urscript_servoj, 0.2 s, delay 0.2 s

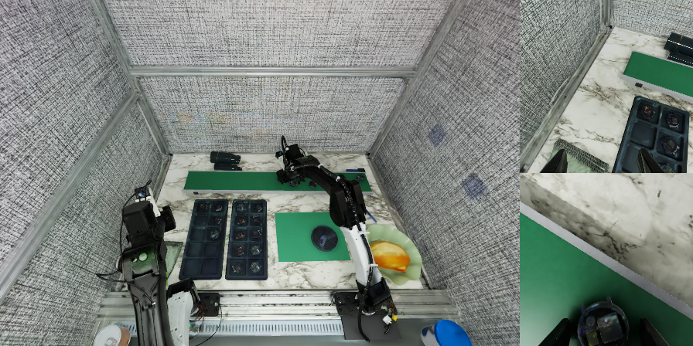R joints 23 142 122 -41 -4 -6, 545 -58 46, 43 26 -87, 51 -86 0, 52. L joints 20 37 51 -47 -2 -1, 220 393 267, 78 32 -54, 38 -93 0, 52. Camera -131 69 885, 64 -1 -77, -1 -100 1
servoj([0.3985, 2.4755, 2.1256, -0.7077, -0.0699, -0.1071]) # right
rq_move(112) # right
servoj([0.3541, 0.6482, 0.8915, -0.8129, -0.0340, -0.0123]) # left
rq_move(113) # left

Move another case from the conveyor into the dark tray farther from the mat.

servoj([0.4020, 2.4774, 2.1224, -0.6908, -0.0663, -0.1029]) # right
rq_move(111) # right
rq_move(111) # left
